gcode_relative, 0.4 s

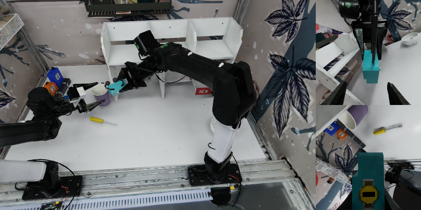R 286 39 244, 3 81 -59, -76 -36 -54, 34. L 268 121 230, 41 -91 4, -75 -37 -55, 62. Camera -227 -69 712, 65 -5 -76, -8 -100 -1

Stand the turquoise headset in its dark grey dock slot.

T1 G91 G1 X0.0 Y0.0 Z0.0 A0.0 B0.0 C0.0 S0.0
T2 G91 G1 X4.7 Y-4.8 Z-2.6 A-0.1 B0.5 C0.7 S62.5
